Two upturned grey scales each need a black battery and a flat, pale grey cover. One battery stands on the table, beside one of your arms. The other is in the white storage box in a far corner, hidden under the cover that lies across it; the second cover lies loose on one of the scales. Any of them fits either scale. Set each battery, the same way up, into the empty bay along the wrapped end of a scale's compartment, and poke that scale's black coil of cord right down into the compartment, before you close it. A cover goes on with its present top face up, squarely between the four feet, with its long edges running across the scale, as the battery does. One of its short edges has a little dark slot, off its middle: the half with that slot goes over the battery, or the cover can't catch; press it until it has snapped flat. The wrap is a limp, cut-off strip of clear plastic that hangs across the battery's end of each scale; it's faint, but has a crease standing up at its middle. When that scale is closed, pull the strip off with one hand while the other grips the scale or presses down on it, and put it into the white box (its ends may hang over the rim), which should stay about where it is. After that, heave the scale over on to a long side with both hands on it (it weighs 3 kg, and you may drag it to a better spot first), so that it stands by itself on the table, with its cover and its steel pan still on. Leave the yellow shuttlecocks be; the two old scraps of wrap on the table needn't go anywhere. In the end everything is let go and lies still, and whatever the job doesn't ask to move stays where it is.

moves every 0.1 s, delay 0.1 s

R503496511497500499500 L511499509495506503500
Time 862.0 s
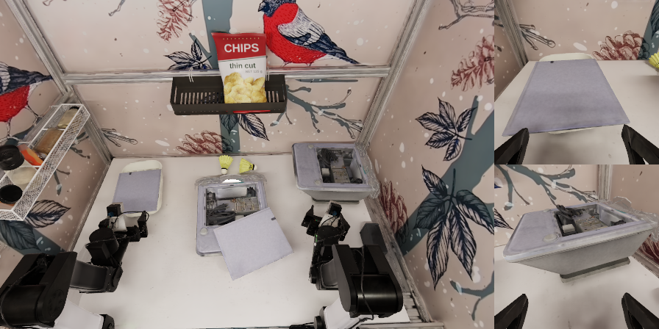C548 R569696373528517594595508470090 L399697373496523597600501504089

R506493522494499498500 L522498519491511507500
R509484531492499497500 L532493525488516510500
R511477532491498496500 L538489524487519511500
R510477524489497496500 L539492513484521511500
R510480517486497497500 L540495505482522512500
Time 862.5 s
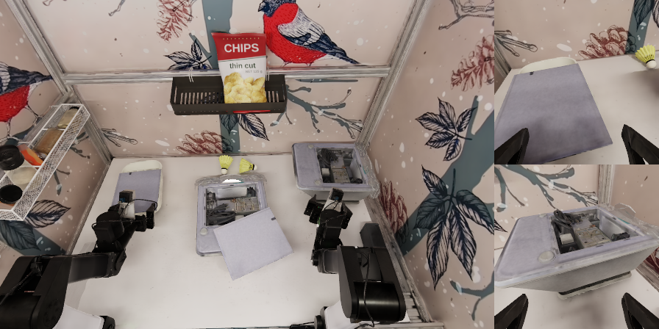C548 R573690383529522593595505469090 L409692382509532594599510487089

R509482514485496497500 L540492495482522512500
R509480515485496498500 L540488487482523512500
R509481518485496498500 L540486482482524511500
R509481520485496498500 L539485480483524511500
R508483525485495499500 L540487482483524510500
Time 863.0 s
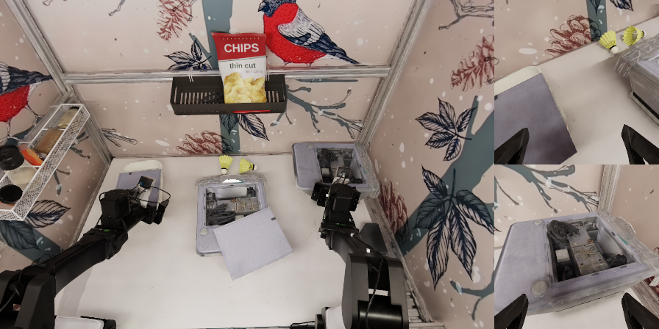C548 R577680390528533590596499471090 L423684382526548584591518462089

R509489529484494499500 L541490482483525510500
R509496533483493500500 L541491485484525509500
R508497534484492501500 L540496488484525509500
R504499523487494501500 L529504488486519507500
R504501524488493501500 L530505490487519506500
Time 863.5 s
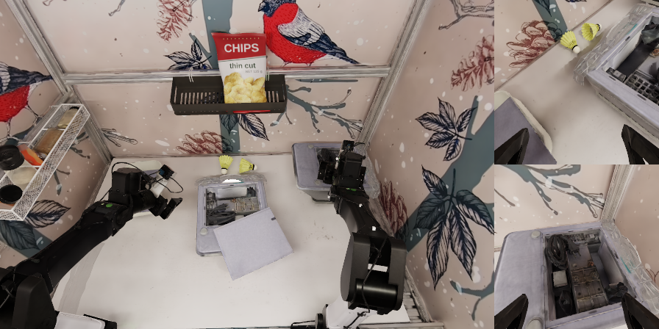C548 R582672405523547585597495477090 L440676381542564565572520434089

R505502528488493501500 L534502493487521506500
R510502536488493501500 L543498498488525505500
R511504536487493502500 L546498497488526504500
R510507530487492502500 L546503491487527504500
R509510527487492503500 L545506487486527504500
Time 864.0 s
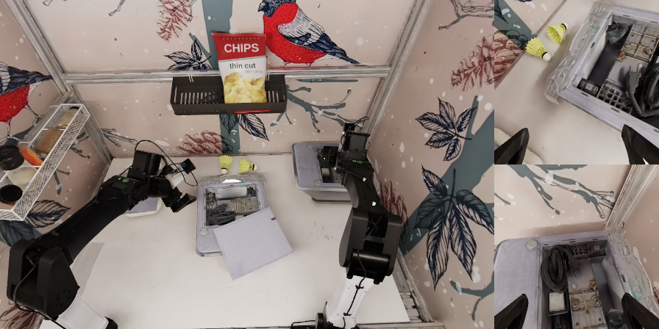C548 R587672420516558580599495484090 L455675383551574545551516416089

R508514520487492503500 L543508484487526503500
R506516515488493503500 L537508481488523503500
R503516510489493503500 L530507480488520502500
R500512504492495502500 L519505482491514501500
R500510503494495502500 L515504484492512500500
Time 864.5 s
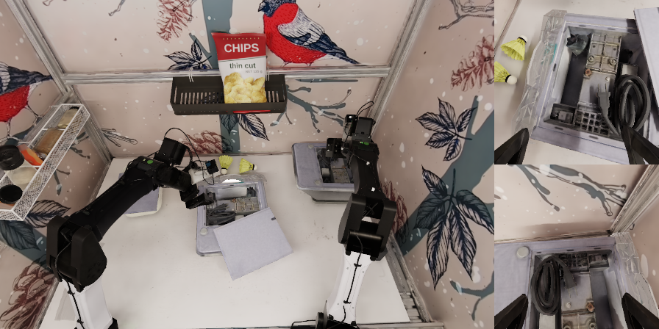C548 R590675428510567573599497490090 L469677382556580524527509404089

R501508502495496502500 L513504484492511500500
R503506505496496502500 L516503487493511499500
R503507505496497502500 L515503487493510499500
R502507503496497501500 L513503486493509499500
R501507503497497501500 L512502488493508499500
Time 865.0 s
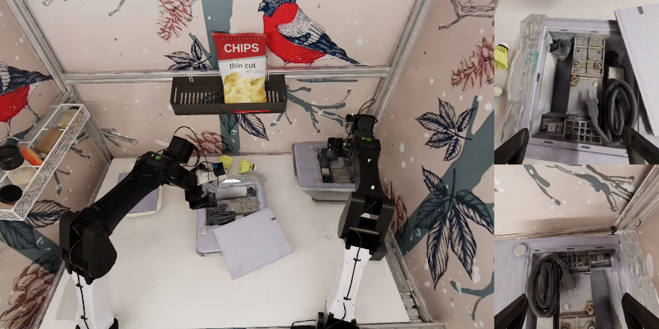C548 R591677429507571570600498492090 L473678380556581515518505402089

R501506503497497501500 L513502488494508498500
R502506504497497501500 L513502488494508498500
R502504504498497501500 L510502488494507498500
R501504502498497501500 L507501490495505498500
R500504500 L505501491495504498500
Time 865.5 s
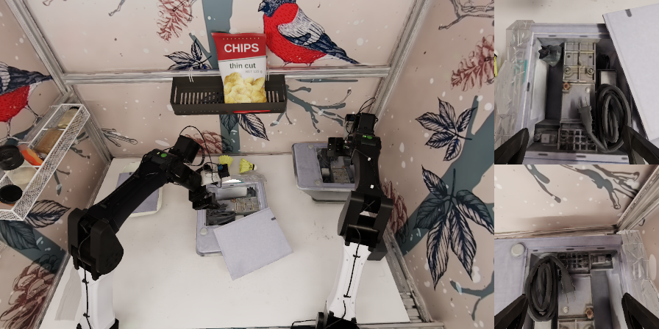C548 R592679430505572569600499494090 L475679379557582510513503401089

R500502501 L504500492496503498500
R500502501 L504500493496503498500
R500501502 L504500493496503498500
R500502501 L504500494497502499500
R500501501 L503501495497502499500
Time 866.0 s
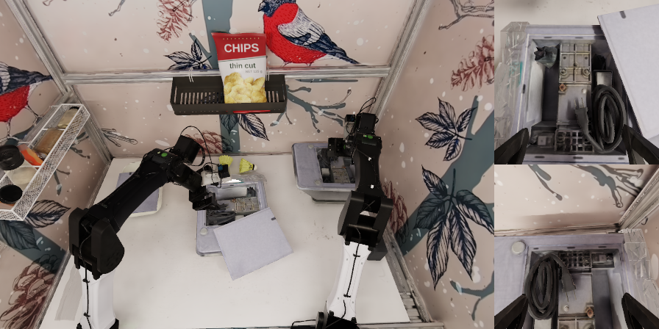C548 R592679430503573568600500495090 L476679377558581507511501401089

L502500497
hold
hold
hold
hold
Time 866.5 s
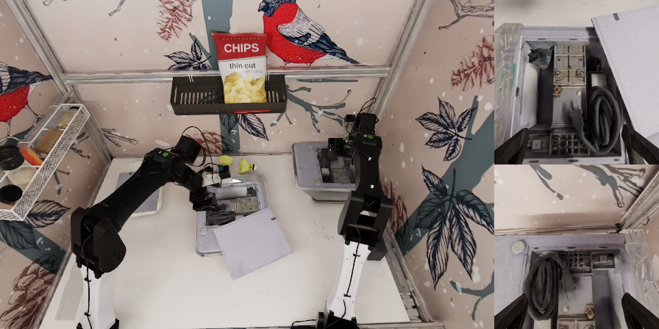C548 R592679430503573568600500496090 L477679376559581504509499400089

hold
R499511504498500499500 L503511504501500498500
R497523507496500497500 L506521507501501496500
R497532505495500497500 L505530506
R499535501494500497500 L502532505500500499500
R498532499496500498500 L501531504
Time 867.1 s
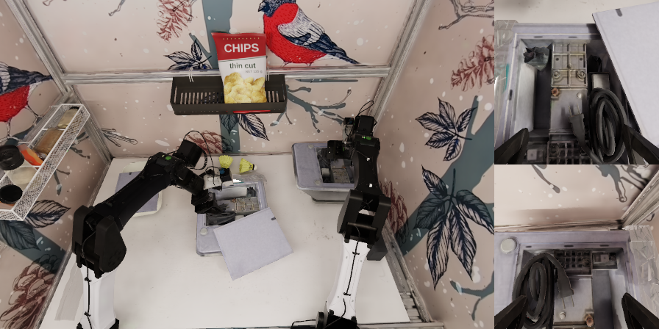C548 R592685431503576565600499496090 L478684377560580503508498400089

R497530499497500498500 L500529504501500501500
R497535496495500498500 L498532504
R496537493494500498500 L496535504501499504500
R496536492493500498500 L495537504501499504500
R496535491493500498500 L495537504501499505500
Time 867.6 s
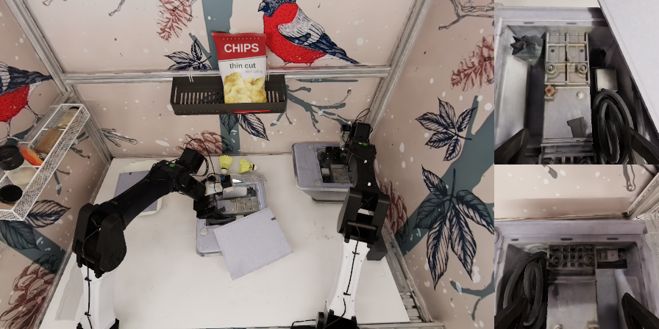C548 R592694431503576565600499496090 L478692377561579503508497400089

R496533490493500498500 L494536504500499505500
R496529490493500499500 L494531504500499505500
R496528489492500499500 L494526504501499505500
R496528489492500499500 L494521503501498505500
R496531488491500499500 L494521503501498505500
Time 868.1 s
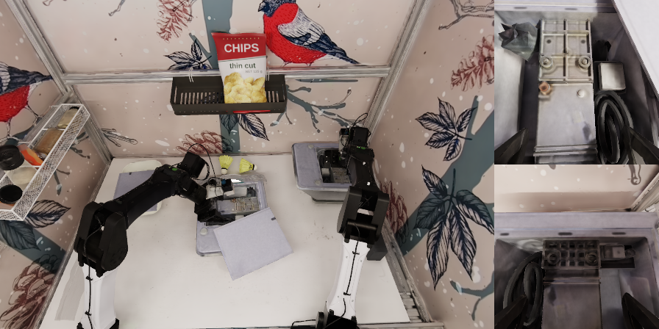C548 R592697432503576565600499497090 L478696377561579502508496400089

R496534488491501499500 L494521503501498505500
R497537487491501499500 L494521503501498505500
R497539486490501499500 L494520503501498505500
R497539485489501499500 L494520503501498505500
R497539485488501499500 L494520503501498505500
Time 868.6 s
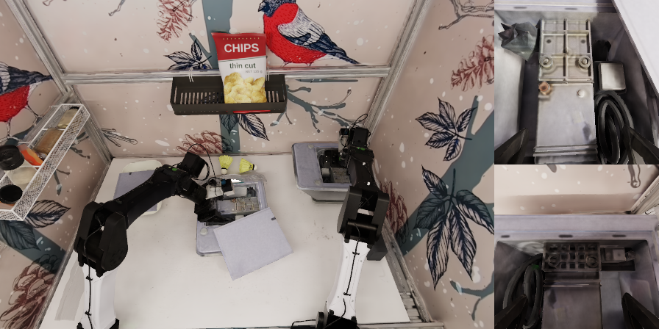C548 R592697432503575566600499497090 L478696377561579502508496400089

R497539484488501499500 L494520504501498505500
R497538484488501499500 L494520503501498505500
R497539484488501499500 L494520503501498505500
R497538484488501499500 L494520503501498505500
R496539484488501499500 L494520503501498505500
R497539484488501499500 L494520503501498505500
R497526488491501499500 L495514504502498504493
R498514492494500499500 L495508504502498502493
R499503496497500500500 L495502504503498501500
R500491500500500500500 L495496505504497501500
R500477499 L502489506504497501500
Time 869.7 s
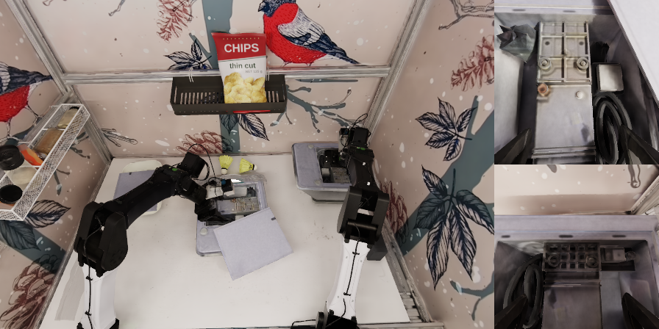C548 R592697432503575566600499497090 L479696376562579501507496400083

R499464498 L507482507504498501500
R497460496 L510477508504497501500
R492465490500499501500 L522480509503497501500
R488475484499498503500 L531493507500497502500
R485481481499498504500 L533503506498497503500
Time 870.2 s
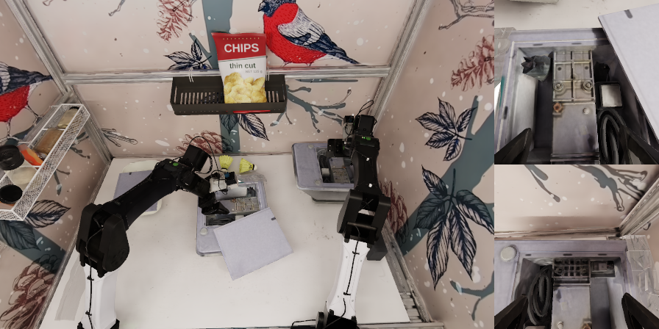C548 R592684433503573568600499497090 L486687379564576506506502400083

R478470476504497505500 L529514504497496504500
R472458472510496506500 L523520505497495504500
R469451468515495506500 L512521506498495504500
R467448472519495506500 L504521507499495503500
R474456483517496505500 L499514507501495502500
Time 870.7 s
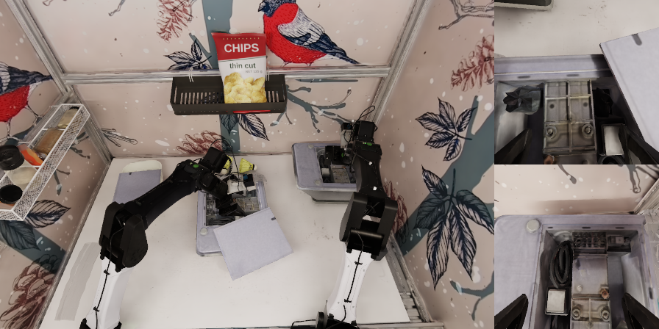C548 R585681421495574568600505501090 L496693379562578502505498400083

R473464483516496505500 L498510507502496501500
R473473481515496505500 L497511506502496502500
R471479475512496506500 L496509506502496502500
R474475479513496505500 L496507505501496502500
R478472485513496503500 L496506505501497502500
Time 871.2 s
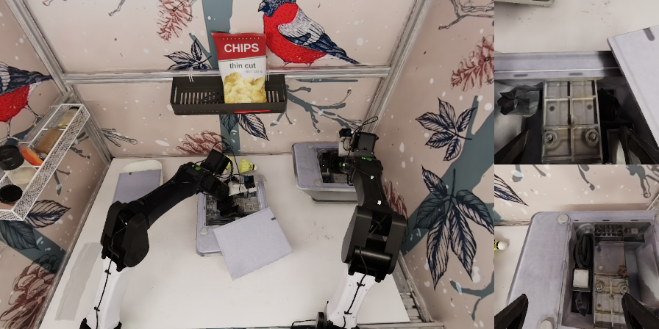C548 R577676411487565575599512507090 L497695380563578503507499400083

R481476486511497503500 L496506504501497502500
R483480488510497503500 L496506504501497502500
R484483489508498503500 L496506504501497502500
R485483490508498502500 L496507503501497502500
R486483491507498502500 L495506502500498503500
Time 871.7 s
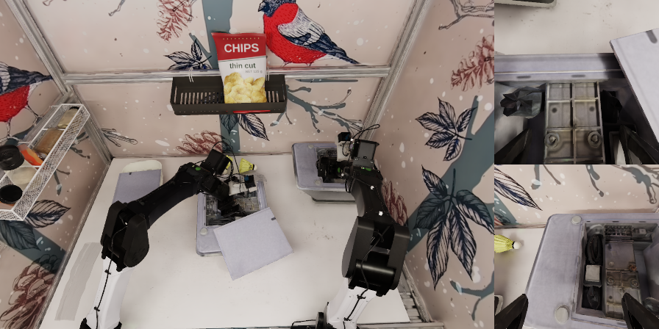C548 R573674407484560579599514510090 L497695380564577504508499400083

R486483490507498502500 L495506501500498503500
R486484490507498502500 L495506500500499503500
R487485490506499502500 L496506500500499503500
R489485493506499501500 L495506500500499503500
R490485496505499501500 L495506500500499503500
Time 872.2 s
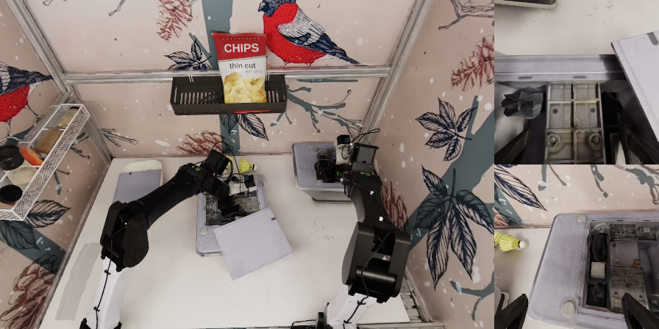C548 R571674404482557580598514512090 L497695380564577504508499400083

R491486496505499501500 L495506500500499503500
R491486496505499501500 L496506500500499503500
R492487496505500501500 L496506499500499503500
R493488497504500500500 L496506500500499503500
R496491499 L495506500500499503500
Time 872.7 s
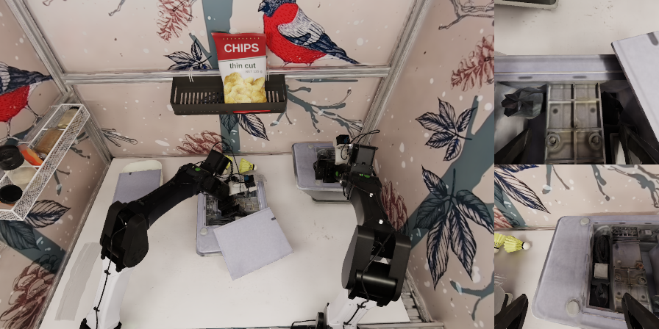C548 R569671403481555582598514513090 L497695380564577505508499400083

R499497500 L495506500500499503500
R501502500 L495506500500499503500
R501503499 L495506500500499503500
R501503499 L495506500500499503500
R501502500 L496506500500499503500
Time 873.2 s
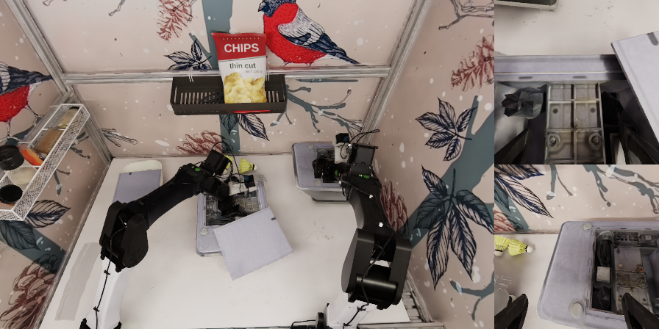C548 R569670403481553583598514513090 L497695380564577505508499400083

R502501500 L496506500500499503500
L496506500499499504500
L495506500499499504500
L495506500500499504500
L497504501500499502460
L498501501500500501460
L499500502500500500460
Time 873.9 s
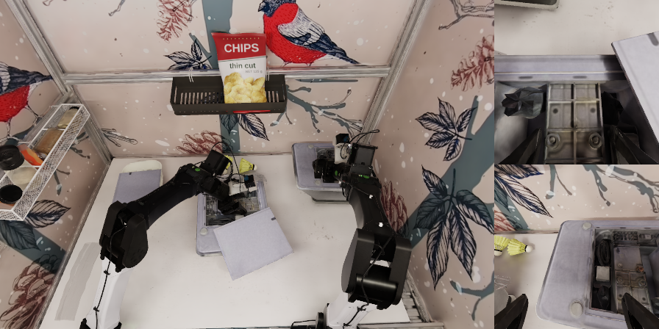C548 R569670403482553582598514513090 L497695380564577505509500400060

L502498500499501499460
L499501500498499501460
L495503500497497503460
L492505501496494504490
L489506500495491504490
L484507501494487505490
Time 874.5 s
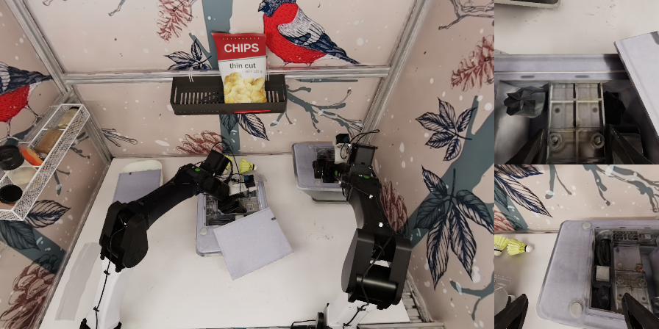C548 R569670403482554582598514512090 L497695381563577506509500400057

L480508502493482506490
L479507503494479506490
L478506503494476506490
L476506503494475506490
L476507503495474505490
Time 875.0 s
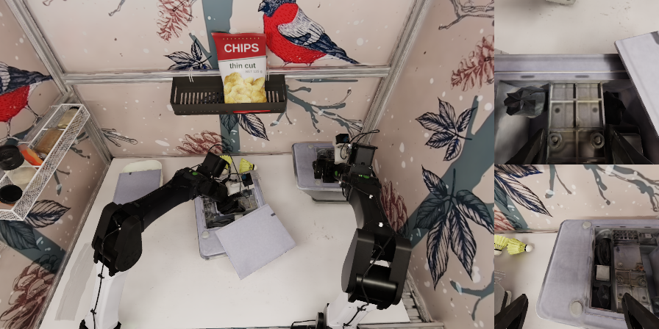C548 R569670403482554582598514512090 L494695382561577516526500403057

L476507502495474505490
L476507502495474505490
L477506502495474505490
L476506502496474504490
L475507501496474504490
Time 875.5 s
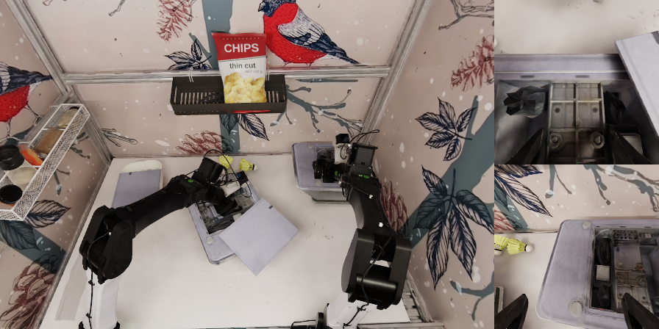C548 R569670403482554582598514512090 L491695383556578529545500411057

L475509501496474504490
L475507501496475504490
L475507501496475504490
L474504500496475504490
L473504500496474504490
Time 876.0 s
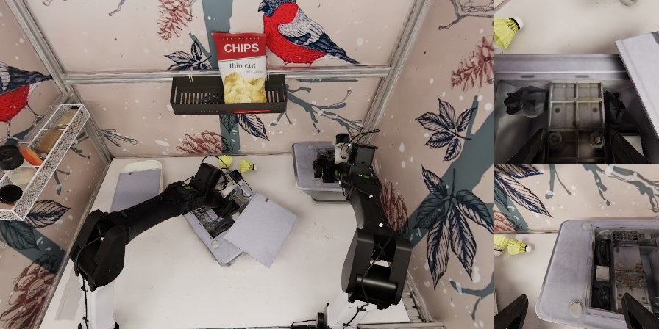C548 R569670403482554582598514512090 L486695383548577541564500423057

L472505499497474504490
L471504499497474504490
L470504499497474504490
L470505499498474504490
L470506498498474504490
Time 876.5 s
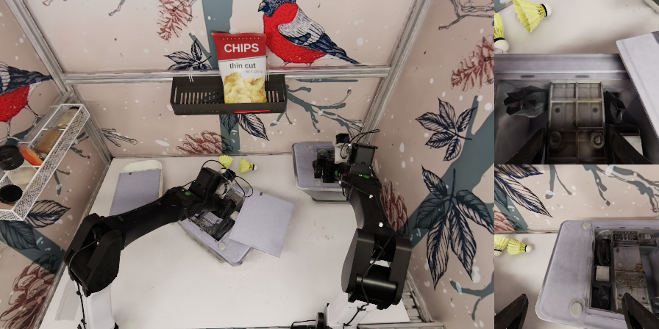C548 R569670403482554582598514512090 L482695383537578551581500442057

L469505498498474504490
L468506498498474505490
L467504497498474505490
L466503496498474505490
L466502496498473505490
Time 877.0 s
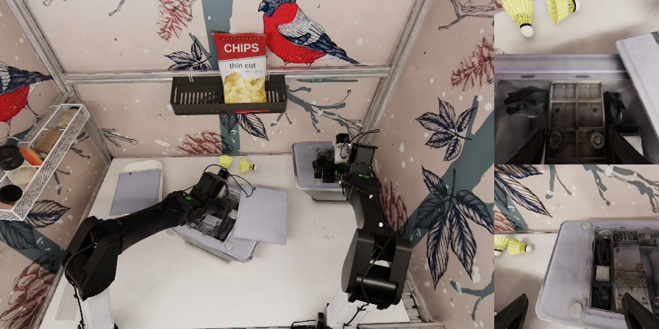C548 R569670403482554582598514512090 L478695382526577558591500459057

L465503495499473505490
L465502494499473505490
L465501494499474505490
L464502493499474505490
L465501492498476505490
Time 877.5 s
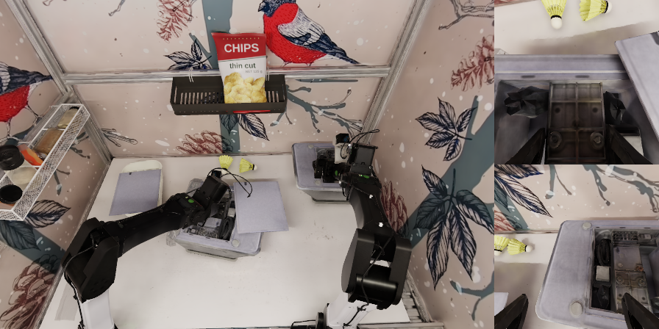C548 R569670403482554582598514512090 L473695381511576564599500484057

L467498492498477505490
L469500492498480505490
L472499492498483505490
L476501493497487505490
L479499494497490505490
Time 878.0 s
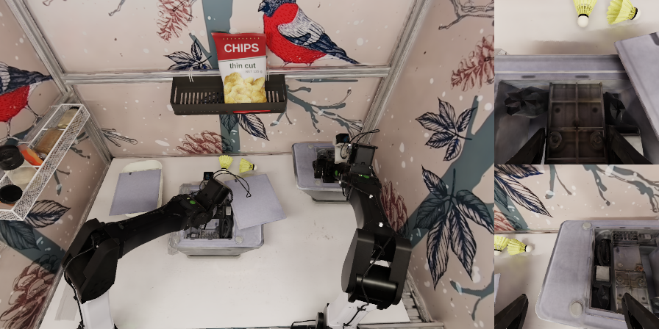C548 R569670403482554582598514513090 L469695381500576565600500500057

L486500495497494504490
L490500496497497503490
L494499496498498502490
L497498497498499501490
L500498497498500500490
L502499497498501499490
L504500497498502499490
L503501497
L503502497
L502504497
L502505497
L500500500500500500490
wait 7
L500500500500500500514
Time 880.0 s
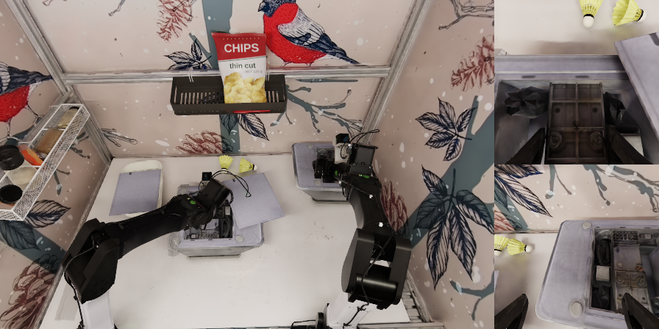C548 R569670403482554582598514513090 L468695380498576565600500503057

L500500500500500500513
L500500500500500500512
L501498501
L502497501
L502498501
L501479501
L500460500
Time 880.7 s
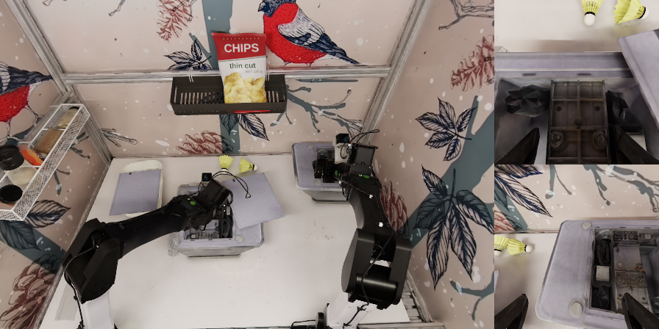C548 R569670403482554582598514513090 L468696380497576565600501503069

L496443501
L492433500503499497500
L477444498506493495500
L463455498510488492500
L453469499512483491500
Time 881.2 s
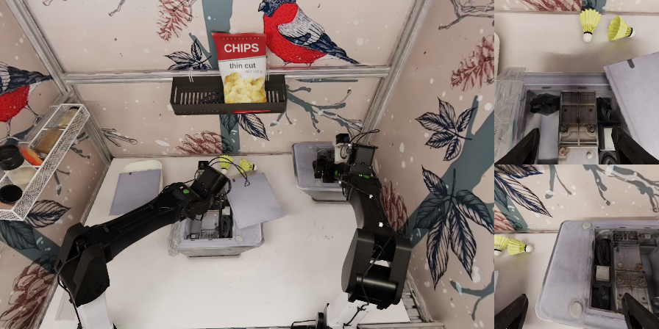C548 R569670403482554582598514513090 L464679380498574567600498506069

L449479500514481489500
L465482503513485490500
L468481503515486489500
L467478503517485487500
L470479502515487489500
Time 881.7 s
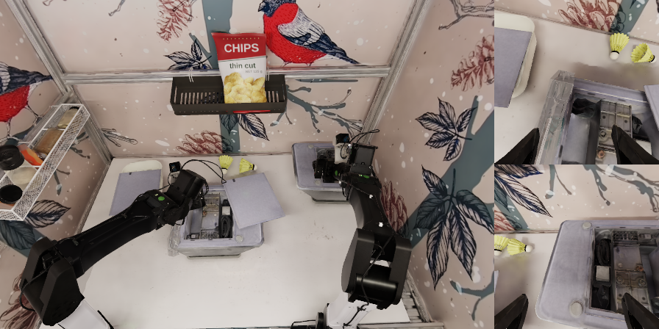C548 R569670403482554582598514513090 L449677378490568572597490523069

L466477501517485488500
L465478500519485487500
L470483498516487489500
L467484496517486489500
L467484496519485488500
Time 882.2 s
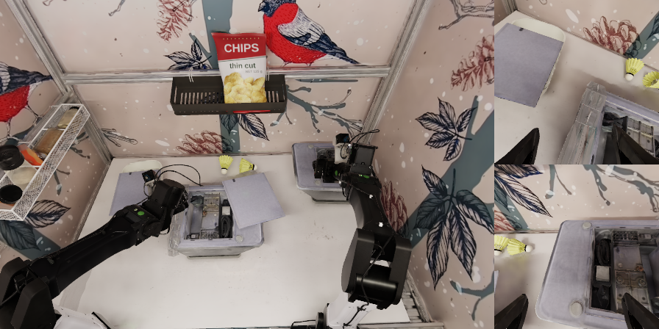C548 R569670403482554582598514513090 L435676375483559579591478536069

L471487495516487489500
L469489497518486488500
L468490499520484487500
L463499498521482487500
L462501501522481486500
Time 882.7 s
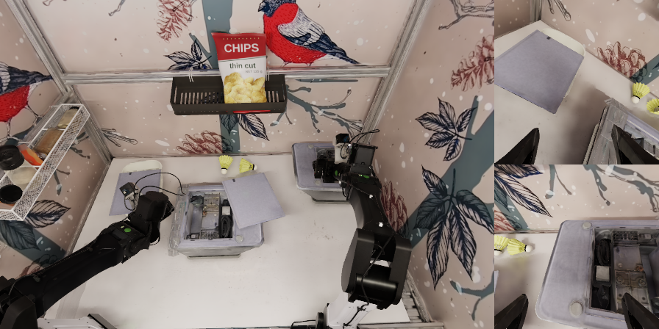C548 R569670403482554582598514513090 L422679371474550583581464547069

L465504507524482486500
L467505511526482486500
L470508512527483486500
L471511512526483486500
L481500510522488489500
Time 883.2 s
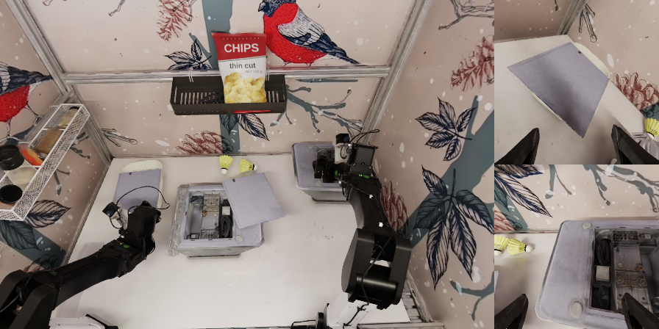C548 R569670403482554582598514513090 L406693371458537583562445556069

L479495505524488489500
L478493501525488489500
L478498497520489491500
L482501498519490491500
L488498502520492491500
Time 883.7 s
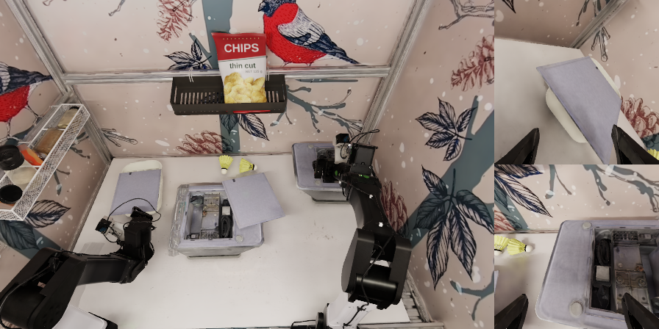C548 R569670403482554582598514513090 L399698370450528582550433554069

L489501502519493491500
L492496502515495493500
L495491504515497494500
L497491505514497494500
L498498504511498495500
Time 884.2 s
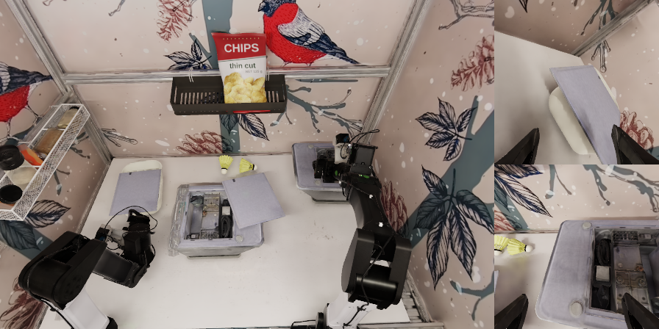C548 R569670403482554582598514513090 L396702370446521582542423548069

L498500503509498496500
L498499503509498496500
L498500503509498496500
L498499503509498496500
L499496503508499497500
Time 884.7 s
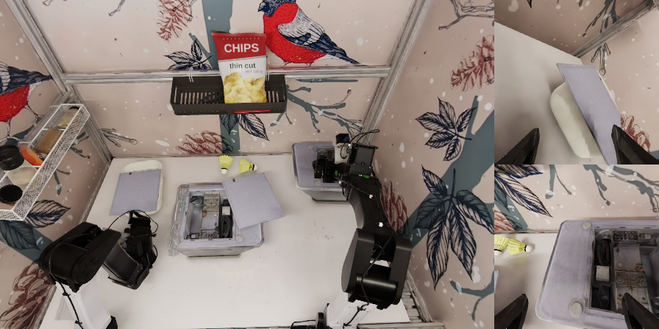C548 R569670403482554582598514513090 L396706371445519581539420545069

L499492503507499497500
L499491503506500497500
L499493503505500498500
L499493503504500498500
L500494503503500499500
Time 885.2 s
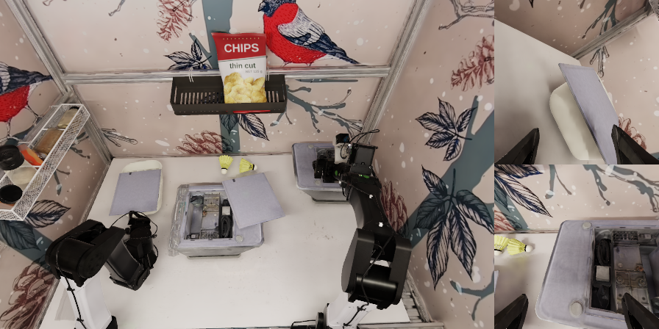C548 R569670403482554582598514513090 L395705371444516582537417541069

L500497502
L501497502
L501498502
L501499502
L501499502
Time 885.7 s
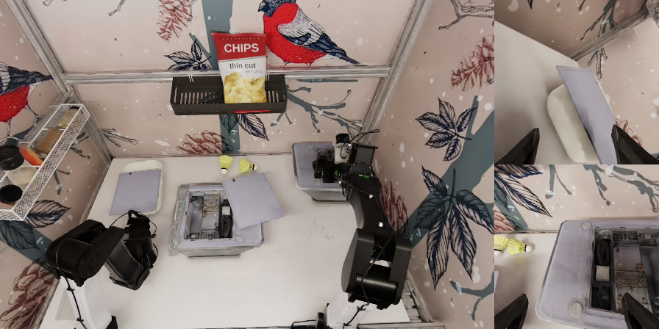C548 R569670403482554582598514513090 L395705371444515582537416541069

hold
hold
hold
hold
L498501503505499493473
L496501505509498487473
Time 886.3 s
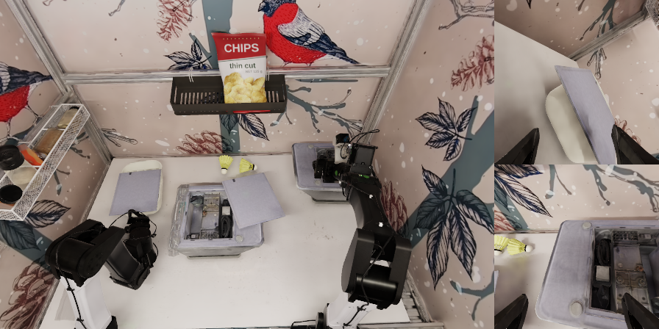C548 R569670403482554582598514513090 L395704372444515582536415539057

L494502507513497481485
L494504507514497479500
L495506508515497477500
L496507508515497477500
L496506509513498480500
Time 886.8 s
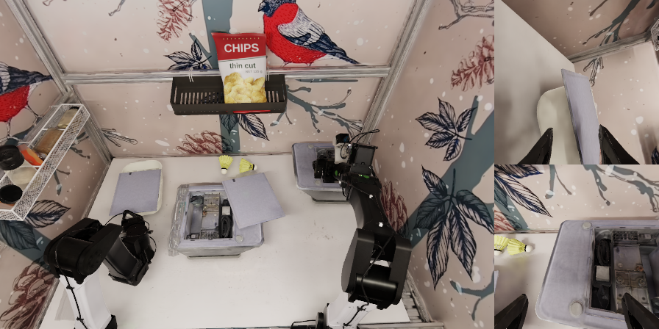C548 R569670403482554582598514513090 L392704374443514581515405527043

L495505509510498484500
L495504509507499488500
L496505508505500491500
L497507507503500493500
L497509507502500494500
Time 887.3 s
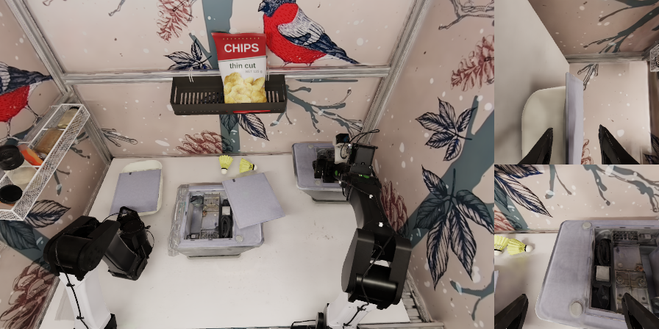C548 R569670403482554582598514513090 L390704378443513581497401514043

L497507507502500494500
L499507504501500496500
L500507502
L501508500
L501507500
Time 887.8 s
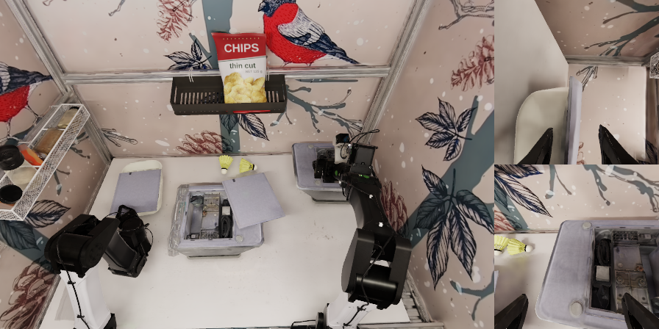C548 R569670403482554582598514513090 L389704380443513581491401510043

L501506500
L501506500
L501506500
L501505499
L501503499
